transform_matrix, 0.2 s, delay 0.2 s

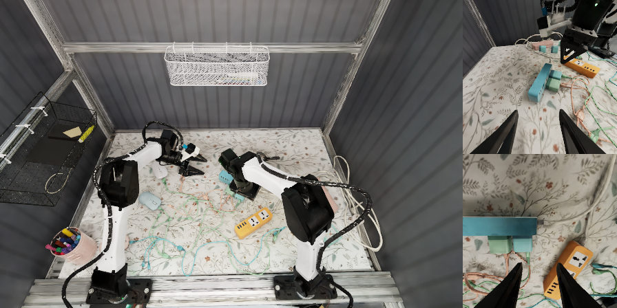R 319 -130 88, 17 -15 -97, -50 -86 5, 52. L 441 52 104, -14 -93 -34, -99 16 -4, 62. Camera -124 -63 885, 63 -1 -78, -2 -100 0
right matrix: 0.847 -0.503 0.171 0.319 -0.482 -0.863 -0.154 -0.130 0.225 0.048 -0.973 0.088; gripper: 0.052
left matrix: -0.088 -0.987 -0.136 0.441 -0.335 0.157 -0.929 0.052 0.938 -0.036 -0.345 0.104; gripper: 0.062

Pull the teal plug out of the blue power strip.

right matrix: 0.837 -0.513 0.190 0.334 -0.499 -0.858 -0.120 -0.110 0.225 0.005 -0.974 0.083; gripper: 0.054
left matrix: -0.092 -0.979 -0.181 0.446 -0.291 0.201 -0.935 0.053 0.952 -0.034 -0.304 0.101; gripper: 0.061
